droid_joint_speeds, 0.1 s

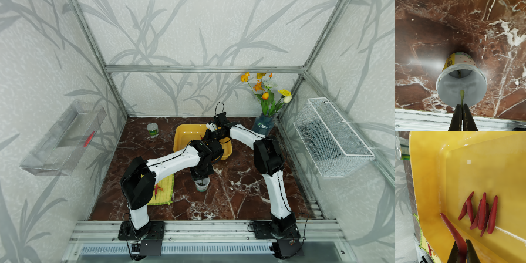R joints 26 133 106 -33 -35 35, 451 22 86, 12 70 -70, 5 -71 -70, 7. L joints -52 103 84 -67 -1 -67, 208 31 122, 3 -4 -100, 24 -97 5, 2. Camera -128 59 868, 64 -1 -76, 0 -100 0

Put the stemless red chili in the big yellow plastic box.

[0.02, 0.04, -0.02, 0.02, 0.16, -0.10, 0.96, -0.01, 0.10, 0.08, -0.04, 0.01, 0.10, 1.00]
